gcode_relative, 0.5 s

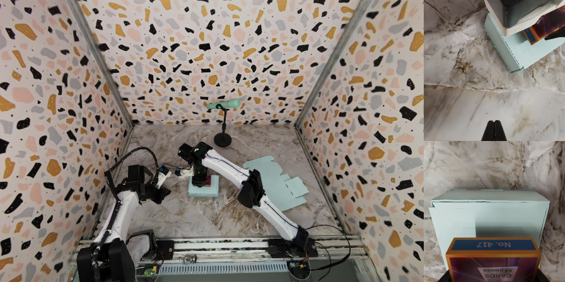R 289 98 75, 1 1 -100, 100 -4 1, 60. L 215 245 99, 34 -51 -79, -54 -79 28, 0. Camera -129 63 868, 65 -3 -76, -2 -100 2

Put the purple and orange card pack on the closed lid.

T1 G91 G1 X-0.9 Y-0.1 Z-7.8 A-0.2 B0.3 C0.0 S50.0
